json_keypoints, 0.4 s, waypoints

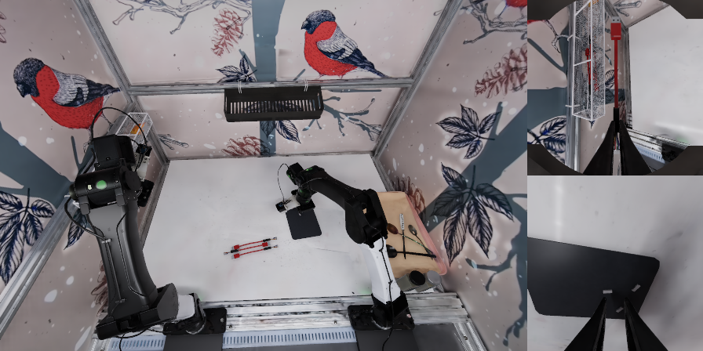R 408 -86 34, 4 3 -100, 95 32 5, 25. L 259 436 400, 47 47 -75, -2 -84 -54, 7. Camera -101 73 891, 64 0 -77, -2 -100 -1
{"right": {"points": [402.8, -90.0, 154.0, 386.4, -93.3, 33.1, 429.1, -79.0, 35.3]}, "left": {"points": [203.3, 379.0, 489.6, 259.1, 424.5, 392.7, 259.6, 447.2, 407.4]}}

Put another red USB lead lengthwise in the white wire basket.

{"right": {"points": [399.3, -89.3, 149.7, 379.5, -96.1, 29.3, 423.2, -80.7, 30.1]}, "left": {"points": [165.8, 410.4, 501.1, 209.3, 479.8, 412.9, 211.4, 493.7, 427.2]}}
